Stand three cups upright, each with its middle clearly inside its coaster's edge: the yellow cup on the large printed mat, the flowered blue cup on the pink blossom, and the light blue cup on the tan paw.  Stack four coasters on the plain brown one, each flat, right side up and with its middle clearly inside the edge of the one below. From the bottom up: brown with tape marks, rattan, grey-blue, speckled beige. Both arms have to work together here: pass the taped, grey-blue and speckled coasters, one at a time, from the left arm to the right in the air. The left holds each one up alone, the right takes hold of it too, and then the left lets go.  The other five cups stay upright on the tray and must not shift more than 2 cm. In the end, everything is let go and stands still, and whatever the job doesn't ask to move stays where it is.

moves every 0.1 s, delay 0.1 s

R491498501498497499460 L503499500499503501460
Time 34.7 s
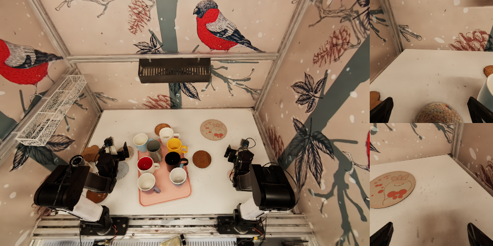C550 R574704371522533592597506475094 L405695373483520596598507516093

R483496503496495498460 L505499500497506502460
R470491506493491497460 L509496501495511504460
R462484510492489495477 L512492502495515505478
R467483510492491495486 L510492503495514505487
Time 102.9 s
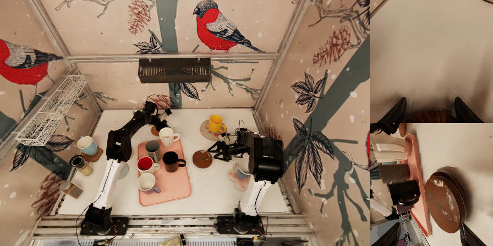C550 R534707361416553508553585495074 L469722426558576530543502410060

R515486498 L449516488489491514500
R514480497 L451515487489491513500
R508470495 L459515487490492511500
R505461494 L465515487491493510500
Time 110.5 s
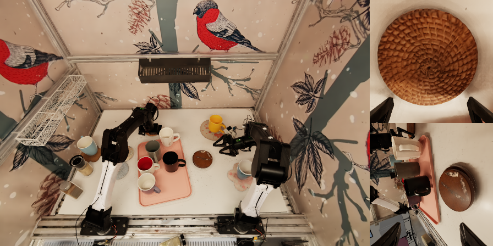C550 R540692361416553507553585495074 L446722406499599515600501497092

L497505498
L497505498
L497505498
L497504497
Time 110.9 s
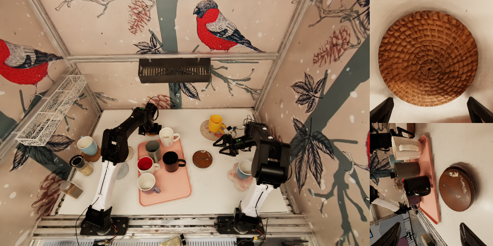C550 R540692361416553507553585495074 L446722406499599515600501498092

L498503498
L499502498
L499501499
L499501499
L499501499
L499501499
hold
L499501499
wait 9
L499499501
L499496504500499500500
L499496507
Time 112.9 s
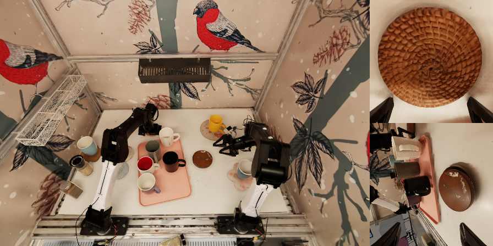C550 R540692361416553507553585495074 L445722406499599515600502498092

L500496510
L501497509
L500497509
L499497509
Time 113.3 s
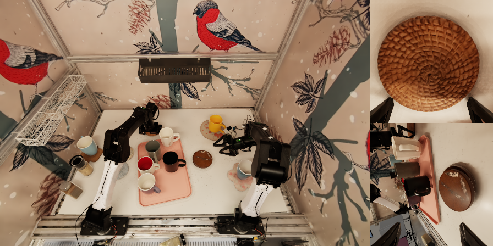C550 R540692361416553507553585495074 L446722408498599514600502498092

L499497509
L499497509
L498497509
L498497509
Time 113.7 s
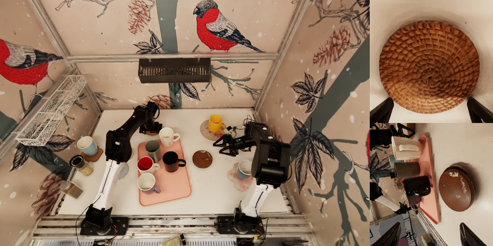C550 R540692361416553507553585495074 L446722410498599514600502498092

L497497506
L496498503
L496498503
L496498503
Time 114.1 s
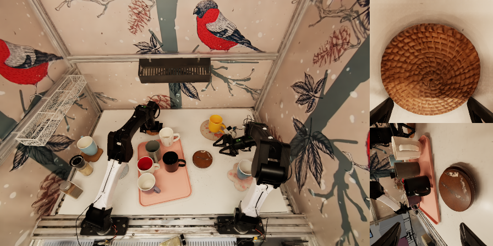C550 R540692361416553507553585495074 L447722411498599514600502498092

L496498502
L497498502501500499495
L498498502501500499495
L500498501500501499493
